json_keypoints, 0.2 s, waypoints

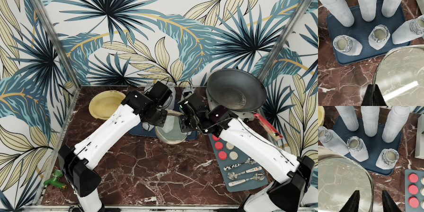R 321 -70 241, 56 13 -82, 24 -97 0, 35. L 332 58 243, 42 -15 -89, -35 -94 -1, 3. Camera -97 51 884, 61 -1 -79, 0 -100 1
{"right": {"points": [253.8, -86.1, 338.4, 315.0, -43.5, 240.5, 327.9, -96.6, 240.6]}, "left": {"points": [281.3, 76.1, 350.1, 327.7, 47.4, 242.6, 335.8, 69.4, 242.8]}}

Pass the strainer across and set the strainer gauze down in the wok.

{"right": {"points": [255.9, -87.4, 332.3, 315.9, -45.0, 233.6, 328.9, -97.6, 233.8]}, "left": {"points": [281.3, 76.1, 350.1, 328.3, 49.0, 242.6, 335.2, 67.7, 242.8]}}
